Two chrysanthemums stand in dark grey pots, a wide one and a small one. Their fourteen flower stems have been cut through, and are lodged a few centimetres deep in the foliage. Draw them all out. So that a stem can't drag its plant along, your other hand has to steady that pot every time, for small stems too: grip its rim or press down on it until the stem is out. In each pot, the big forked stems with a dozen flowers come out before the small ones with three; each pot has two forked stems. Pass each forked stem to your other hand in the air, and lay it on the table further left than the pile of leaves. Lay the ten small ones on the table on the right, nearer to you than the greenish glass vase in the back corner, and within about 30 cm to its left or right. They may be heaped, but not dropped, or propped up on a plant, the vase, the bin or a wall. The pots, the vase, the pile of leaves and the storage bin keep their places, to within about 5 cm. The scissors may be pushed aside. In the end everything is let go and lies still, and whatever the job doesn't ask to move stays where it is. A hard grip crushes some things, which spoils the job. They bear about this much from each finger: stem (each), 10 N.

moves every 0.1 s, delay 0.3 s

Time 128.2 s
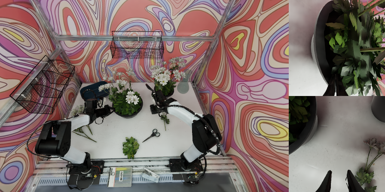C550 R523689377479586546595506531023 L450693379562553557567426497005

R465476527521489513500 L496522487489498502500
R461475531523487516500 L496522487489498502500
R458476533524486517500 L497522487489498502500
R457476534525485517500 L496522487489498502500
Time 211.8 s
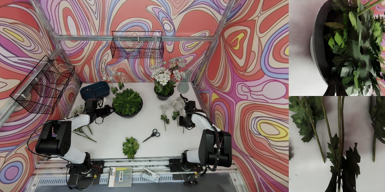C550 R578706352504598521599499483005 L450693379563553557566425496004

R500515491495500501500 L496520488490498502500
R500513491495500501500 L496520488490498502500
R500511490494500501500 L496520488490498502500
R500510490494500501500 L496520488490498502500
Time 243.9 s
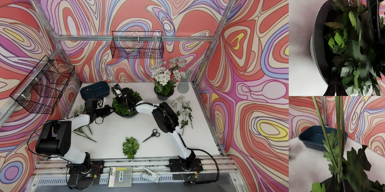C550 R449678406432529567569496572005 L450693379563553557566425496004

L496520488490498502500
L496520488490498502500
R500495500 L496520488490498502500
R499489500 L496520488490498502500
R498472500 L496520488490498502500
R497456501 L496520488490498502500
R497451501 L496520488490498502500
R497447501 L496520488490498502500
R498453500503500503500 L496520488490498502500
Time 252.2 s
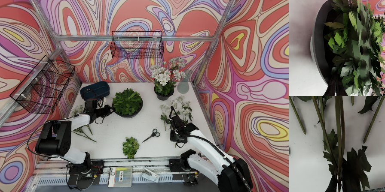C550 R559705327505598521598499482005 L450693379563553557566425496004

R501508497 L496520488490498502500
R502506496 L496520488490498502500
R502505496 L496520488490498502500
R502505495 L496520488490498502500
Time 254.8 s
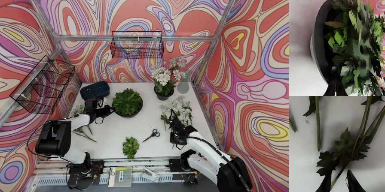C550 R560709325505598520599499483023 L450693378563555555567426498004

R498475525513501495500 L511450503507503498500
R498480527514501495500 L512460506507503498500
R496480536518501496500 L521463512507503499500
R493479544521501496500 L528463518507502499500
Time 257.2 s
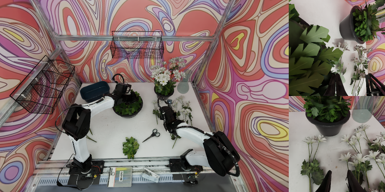C550 R548687375517550585599493484023 L495682396565561545571429493004

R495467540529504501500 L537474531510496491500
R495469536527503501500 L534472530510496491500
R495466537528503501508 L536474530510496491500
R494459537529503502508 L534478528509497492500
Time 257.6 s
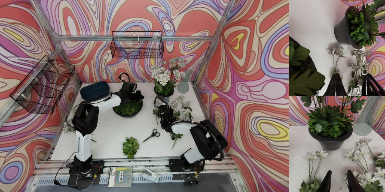C550 R546686386519534592598493482023 L506683402566559546570429492004

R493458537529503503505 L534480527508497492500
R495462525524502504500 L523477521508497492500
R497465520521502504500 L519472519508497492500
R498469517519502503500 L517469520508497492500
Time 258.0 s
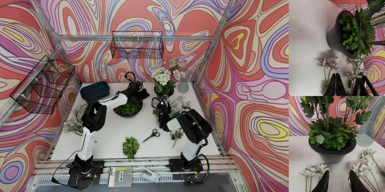C550 R545686396521518596598491480031 L516685408567556548568427491004

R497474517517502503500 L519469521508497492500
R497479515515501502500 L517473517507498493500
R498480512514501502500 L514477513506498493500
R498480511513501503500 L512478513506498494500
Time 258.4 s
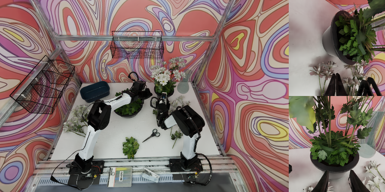C550 R544682403522503597597494478031 L522685413567554550567426490004

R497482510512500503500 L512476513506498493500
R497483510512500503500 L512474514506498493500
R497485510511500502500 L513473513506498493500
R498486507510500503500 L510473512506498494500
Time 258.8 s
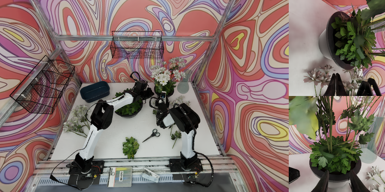C550 R544680405523497597597495477031 L525687414568554550566426490004

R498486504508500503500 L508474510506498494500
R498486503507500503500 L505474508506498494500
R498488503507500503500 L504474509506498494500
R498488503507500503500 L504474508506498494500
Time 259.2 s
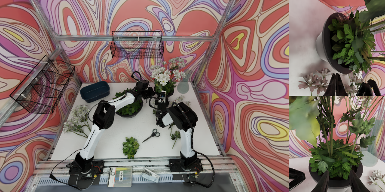C550 R543679407524493597597496476031 L527687415568553551566425490004

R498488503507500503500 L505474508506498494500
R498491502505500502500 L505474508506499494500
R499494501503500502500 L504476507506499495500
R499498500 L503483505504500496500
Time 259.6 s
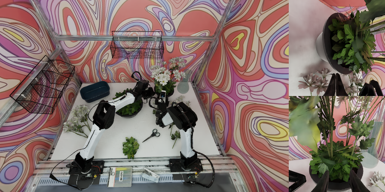C550 R543678408524491597597497476031 L527686416567553552566425491004

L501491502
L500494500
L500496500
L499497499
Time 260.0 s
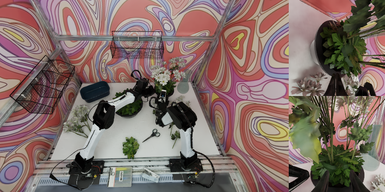C550 R543676408524488596597500476031 L529682418569548555563423488004

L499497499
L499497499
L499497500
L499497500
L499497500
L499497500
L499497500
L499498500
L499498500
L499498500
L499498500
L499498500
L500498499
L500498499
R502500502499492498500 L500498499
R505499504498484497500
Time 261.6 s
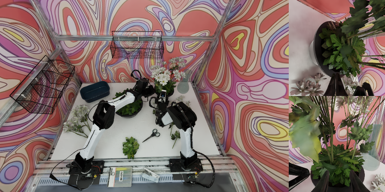C550 R543676408524488596597500476031 L529681418569547555562423487004

R506499504498477496500
R504495502498473496500
R496488501501469497500
R490487500502467497500
R488488499501466496500
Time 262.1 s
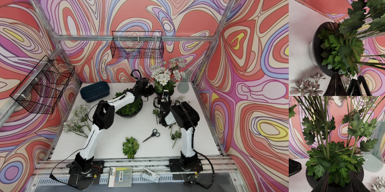C550 R547679410513492599599496486031 L529680418569547555562423487004

R486489499500466496500
R485489496501473497500
R484487497503473497500
R485486498504473497500
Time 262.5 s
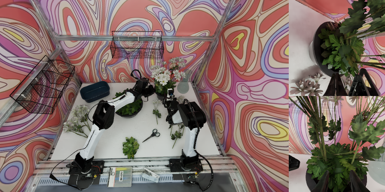C550 R550679413487493599599493512031 L529680418569547555562423487004

R486488500506470497500
R490494500506469497500
R489502497503476497500
R487502493502484498500
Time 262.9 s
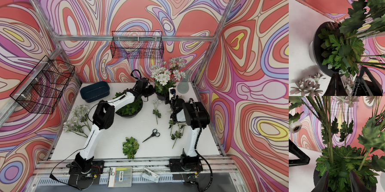C550 R549676414463492593593491536031 L529680418569547555562423487004

R488496491502490499500
R489494493503494500500
R493494495503496500500
R495494496503498500500
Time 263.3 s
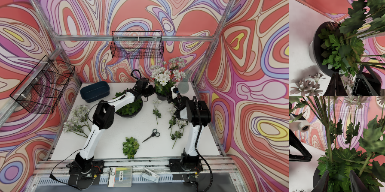C550 R549677415447492584585489552031 L529680418569547555562423487004

R496495497
R497497498
R499498499
hold
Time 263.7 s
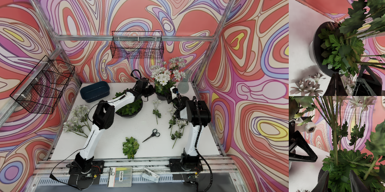C550 R547676414444490582582488555031 L529680418569547555562423487004

hold
hold
R494499509 L500503506
R489498516 L500505511
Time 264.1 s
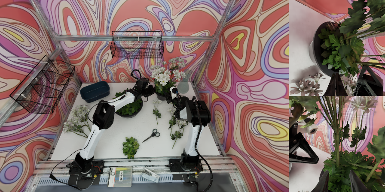C550 R547676414443489581582487556031 L529680418569547555562423487004

R486497522500500499500 L502506514501500499500
R490501522 L503514514
R496509518496503499500 L503529514498501502500
R499512514496503499500 L504536513496501503500
R499511512496503499500 L505534512496501503500
R499509511497502499500 L504530509496501503500
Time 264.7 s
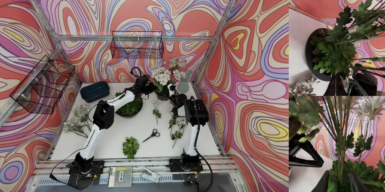C550 R542672418441486580581485557031 L530675420570543557560422484004

R500508511497502499500 L504528509496500503500
R500507511498502499500 L504528509496500503500
R500508509498502499500 L502529507496500503500
R500508509498502499485 L500531504496500503500
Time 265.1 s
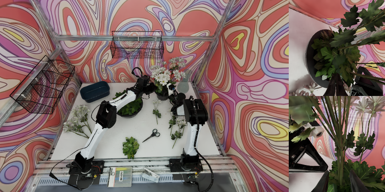C550 R541672420442488580581487557031 L531678423570543556561422485004

R499508509498502499485 L499530503496500503500
R500508509498502499492 L499529503496500503500
R501508508498502498500 L499529503496500503500
R502508506497502498500 L499528503496500503500
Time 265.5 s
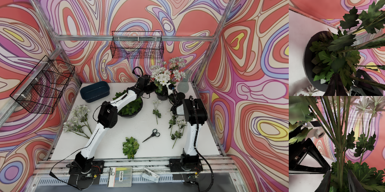C550 R540672421442487580581487557021 L532678424570543556561422485004

R502507506498502499500 L499525503497500502500
R502506506498502499500 L499515502
R502505506498502499500 L499502501
R502505505 L500496500
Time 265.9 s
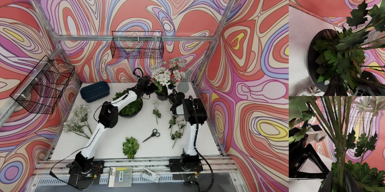C550 R540673422442488580581487557017 L532684425569547555562423487004

R501506503 L501495500
R501505502 L501496500
R500503501 L501496500
L501496500
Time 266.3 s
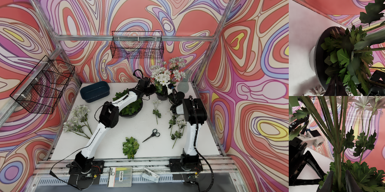C550 R540673423443489581582487556017 L532686425569548555563423488004

R500498500 L501496500
L500497500
L500498499
L500498499
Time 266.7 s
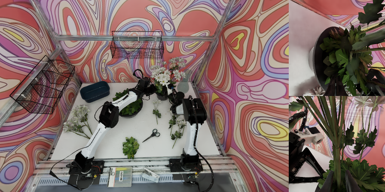C550 R540675423443490582582487556017 L532686425569547555562423487004

hold
L500498499
L500497499
L500497499
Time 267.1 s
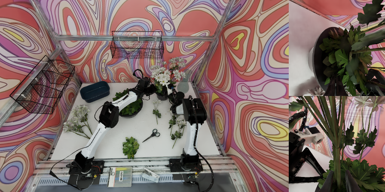C550 R540675423443490582582487556017 L532686425569547555562423487004

L500497499
L500497500
L500496500
L500495500
L500495500
L500495500
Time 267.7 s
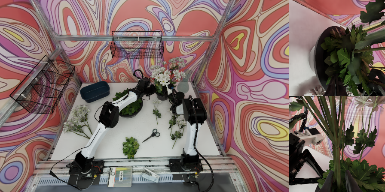C550 R540675423443490582582487556017 L532686425569547555563423488004

L500503500
L500510500
L500515500
L501515500
L500513500499500501500
L500513499497500502500
L499516498496500503500
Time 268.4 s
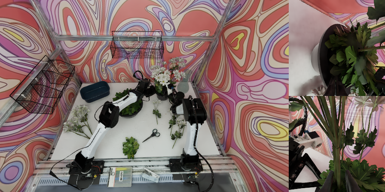C550 R540675423443490582582487556017 L532689425569548554563423488004

L498519497495500504500
L498521496494500505500
L497524495492500506500
L496527495492500507500
L497527496492500506500
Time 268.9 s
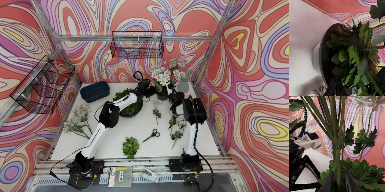C550 R540675423443490582582487556017 L532690425569548554563423488004

R500499500501500500490 L498527497494500505500
R500499500501500500490 L499527498494500504500
L499526498495500504500
L499527498495500504500
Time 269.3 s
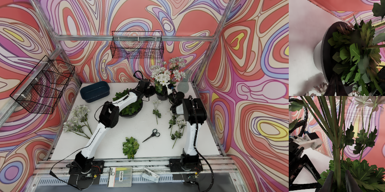C550 R540675423443490582582487556014 L531690424568551553565424490004

L499527499495500504500
L499526499496500503500
L498526498495500503500
L498525496495500504500
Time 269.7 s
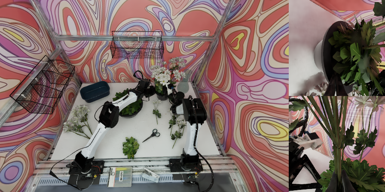C550 R540675423443490581582487556005 L531690424568551553565424490004

L497525496495500504500
L497525496495500504500
L496524496495500504500
L496524495495500504500
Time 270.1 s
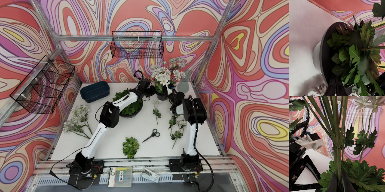C550 R540674423443489581582486556005 L532690424568550553564424489004

R500502500 L496524495494499504500
R500502500 L496524495494499504500
L496524495494500504500
L496524495494500504500
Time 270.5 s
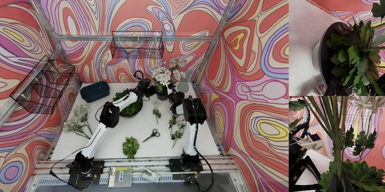C550 R540674423443489581582486556005 L532690425569550553564424489004

L496523495495500504500
L496523495495499504500
L496523495495499504500
L496523495494499504500
L495524495494499505500
R500496500 L495524495494499505500
R499490499 L496523495495499504500
R498473498 L496522495495499504500
R497455496 L496523495495499504500
R497449495 L495524495494499505500
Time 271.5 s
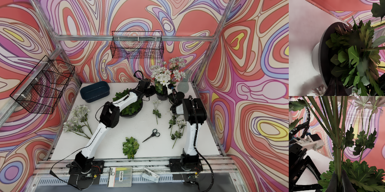C550 R540674423443490581582487556005 L532690425569550553563424489004

R497449495503500500500 L495524495494499505500
R498467497 L495523495494499505500
R499486498 L495522495495499504500
R499495499 L496522495495499504500
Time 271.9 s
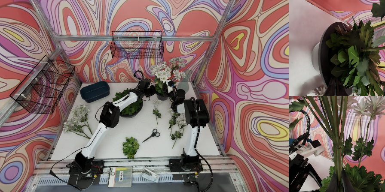C550 R540666423443491582582487556005 L532690425569550553563424489004

R500492498 L495523495495499504500
R500490498 L495523495494499505500
R500489498 L495523495494499505500
R500488498 L495523495494499504500
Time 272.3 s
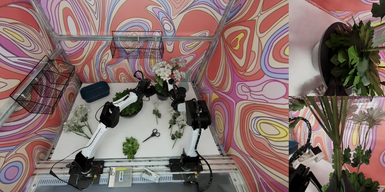C550 R539663422443491581582488556005 L532690425569549553563424488004

R500488498 L496522495495499504500
R500492499 L496522495495499504500
R500497500 L496523495494499505500
L495523495494499505500
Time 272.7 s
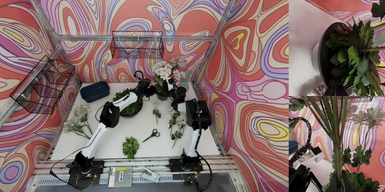C550 R539661422443491582582487556005 L532690425569549553563423488004

L495523495494499504500
L495522495494499504500
L495522495494499505500
R497499491499498500500 L495507495497500502500
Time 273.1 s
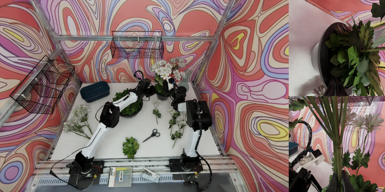C550 R539660422443490582582487556005 L532690425569549553563423488004

R494497481497496500500 L495492495500500500500
R494498480497496499500 L495491495
R491497475496494499500 L486480489503504502500
R489501473495493499500 L477469484507509503500
R490508477494494499500 L476468485507509503500
R489508475493493499500 L474458486512511502500
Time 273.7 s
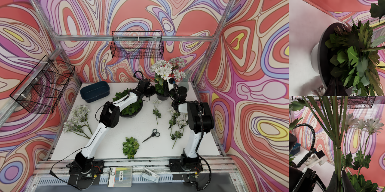C550 R538656418442490581581487557005 L532690424570548553563423486004

R487507473493492499500 L477441488519514499500
R490508477494493499500 L487423492522513494500
R493508485496495500500 L490429500519508494500
R496510492496496500500 L498433506517504492500
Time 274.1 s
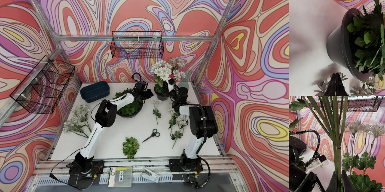C550 R536655412439493579579488561005 L524696418569556546568429483004

R492512485494495500500 L495427497522508491519
R492511486495495500500 L496426496521508491519
R493509488496496500500 L498423499521506490510
R496507493497497500500 L498426507518502491500
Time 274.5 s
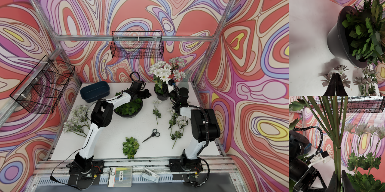C550 R534654408436494576577489563005 L520694416571556543569432475008

R498509495497497500500 L497428510516500491500
R498509495497497500500 L496429510516499491500
R498508495498498500500 L496429511516499491500
R494506486497496500500 L487424503521503491500
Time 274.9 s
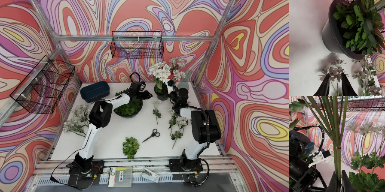C550 R533654406434496575575490565005 L520693412575553539565432467022

R487501480496494501500 L478425494527507491500
R481495474497492502500 L471429486531509492500
R476491475498490502500 L465437484533508492500
R474494477497490502500 L464442485535507492500
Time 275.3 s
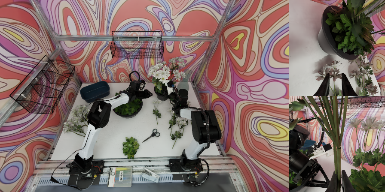C550 R532657403432498573573492568005 L520685410579546540561433457022

R473498480496490503500 L470452480535507492500
R473500480496491503500 L484453472536510491500
R473500480496491503500 L490451466537511490500
R474498481496491503500 L490451463537511489500
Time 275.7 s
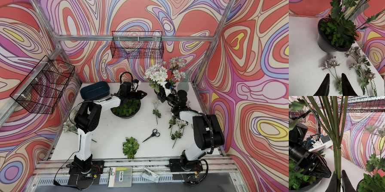C550 R525653396426497567567492574005 L507678405581537545558442442022

R474495481496491503500 L490451461538510489500
R474496481496491503500 L488451461538509489500
R473496481496491502500 L490450458539508488500
R475497482496491502500 L492450458538507488500
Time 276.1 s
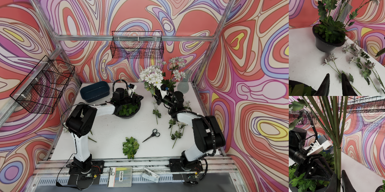C550 R514652388419497558558497581005 L500676393587521545550459423022

R483498488497494501500 L496451468532506489500
R492498495498497501500 L500451470531505489506
R498498499 L503451470529504489506
R499498501 L503457471525504490500
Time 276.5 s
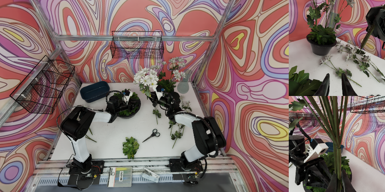C550 R507651383414497551551499586005 L496674384589508544545475414022

R499498501 L510459480520503492500
R499497501 L514460489516503493500
R499497501 L516465493513502494500
R499497501 L515467497511502494500
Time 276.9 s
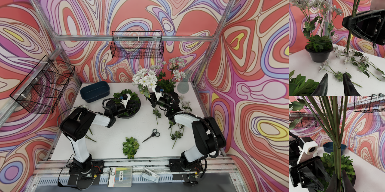C550 R505651382413497549549501587005 L496670378590495542542490410027

R499497500 L514469499509501494500
R499497500 L514473500508501495500
R500497501 L514477500507501496500
R500497501 L514481499506501496500
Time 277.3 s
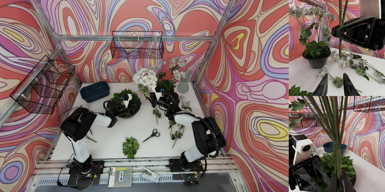C550 R505651381413497549549502587005 L499666377591491540540495409027

R500498501 L511483499504501496500
L509484498504501496500
L507483497504501496500
L507483497504501496500
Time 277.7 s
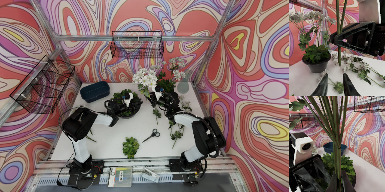C550 R505651382413497549549501587005 L501664378591490540540496408028

L507483497504501496500
L507483497504501496500
L506484497504501497500
L503488498503501497500
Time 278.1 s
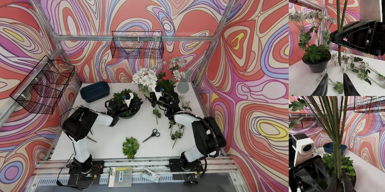C550 R505650382413497549549501587005 L501664378591490541540496409028

L500492499
L500494499
L500497499
L500498500
